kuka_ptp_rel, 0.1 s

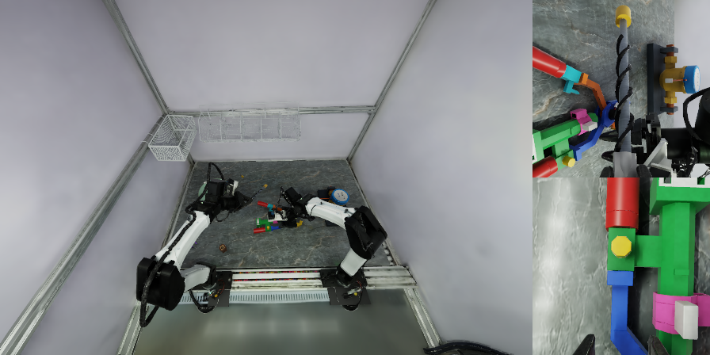R joints 37 99 63 -39 -25 -56, 239 -30 61, -6 49 -87, 99 12 0, 32. L joints -14 70 53 -26 38 -42, 295 122 204, 38 -74 -55, -1 -60 80, 13. Camera -108 38 889, 62 0 -78, -2 -100 -1

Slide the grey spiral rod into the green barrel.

R: PTP_REL {A1 0.52, A2 0.72, A3 -0.26, A4 1.26, A5 0.12, A6 0.53}
R: GRIP(33.1)
L: GRIP(0.0)
